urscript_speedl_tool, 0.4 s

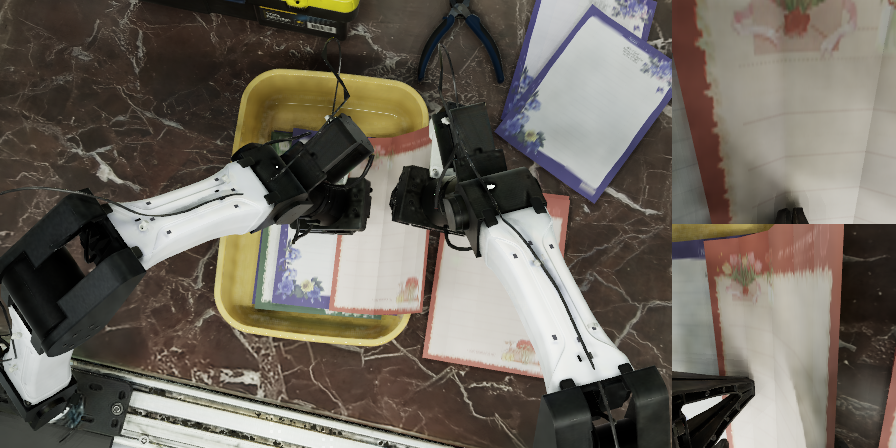R 95 982 235, -32 92 20, 93 35 -12, 46. L 30 1053 229, 47 88 -4, 88 -47 -11, 0. Camera 1078, 0 98 21, 100 0 0

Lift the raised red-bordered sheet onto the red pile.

speedl(in_tool([-0.001, 0.001, 0.000, -0.02, 0.00, 0.00]), a=5) # right
rq_move(250) # right
speedl(in_tool([0.000, -0.002, 0.001, 0.01, 0.00, 0.00]), a=5) # left
rq_move(255) # left
